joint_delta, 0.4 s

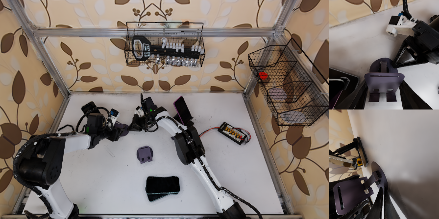R joints 32 164 143 -35 -45 44, 462 138 12, -6 82 -57, 5 -56 -82, 0. L joints -10 105 51 9 13 13, 437 193 52, 65 -34 -68, -47 -88 0, 58. Camera -113 -57 884, 63 0 -78, 0 -100 0

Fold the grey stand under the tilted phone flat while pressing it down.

R501511493490509502500 L478560675163442515485
